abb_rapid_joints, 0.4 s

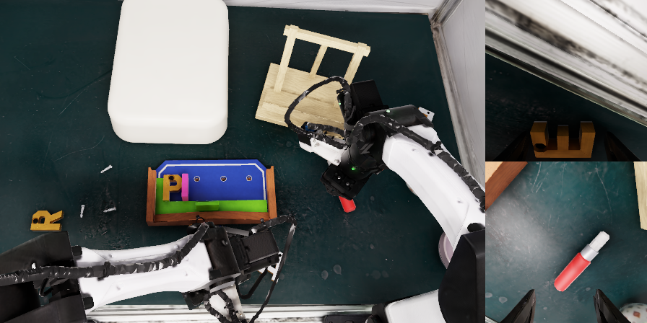R joints 12 92 63 -59 0 -39, 279 -246 88, 5 1 -100, 77 -63 3, 58. L joints -72 107 65 -48 0 82, 102 1 18, 0 0 -100, -45 89 0, 75. Camera -5 5 860, 38 -7 -92, -3 -100 7
T_ROB_R: MoveAbsJ [11.9,91.7,63.4,-58.8,-0.4,-38.9], vmax, fine, tool0;
T_ROB_R: g_MoveTo 57.8;
T_ROB_L: MoveAbsJ [-71.8,107.3,64.9,-47.6,0.0,81.8], vmax, fine, tool0;
T_ROB_L: g_MoveTo 74.6;

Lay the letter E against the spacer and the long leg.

T_ROB_R: g_MoveTo 56.7;
T_ROB_L: MoveAbsJ [-72.1,107.8,65.8,-47.8,-0.3,81.6], vmax, fine, tool0;
T_ROB_L: g_MoveTo 75.6;
